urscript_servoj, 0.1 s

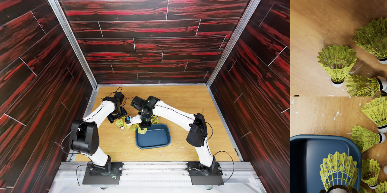R joints 56 121 116 -75 -9 -43, 225 81 164, -5 23 -97, 99 17 0, 24. L joints -13 93 69 -59 -7 -46, 310 257 111, 14 10 -99, 56 -83 0, 77. Camera -118 45 884, 63 2 -77, 0 -100 -2
servoj([0.9713, 2.1060, 2.0258, -1.3115, -0.1631, -0.7447]) # right
rq_move(185) # right
servoj([-0.2276, 1.6290, 1.2098, -1.0299, -0.1264, -0.8083]) # left
rq_move(31) # left

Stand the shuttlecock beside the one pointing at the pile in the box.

servoj([0.9837, 2.0971, 1.8260, -1.0728, -0.1596, -0.7301]) # right
rq_move(201) # right
servoj([-0.2037, 1.7034, 1.1196, -0.8320, -0.1066, -0.7948]) # left
rq_move(32) # left
